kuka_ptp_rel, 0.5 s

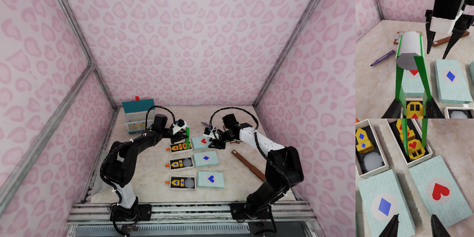R joints 14 97 69 -44 -30 -56, 338 -135 107, 15 55 -82, 96 -26 0, 40. L joints -21 103 64 2 52 32, 373 17 155, 17 -91 -39, -98 -18 0, 32. Camera -112 66 893, 64 0 -77, -1 -100 0

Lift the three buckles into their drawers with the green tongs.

R: GRIP(39.8)
L: PTP_REL {A1 -0.07, A2 -0.13, A3 -0.17, A4 0.10, A5 -0.05, A6 -0.07}
L: GRIP(21.9)
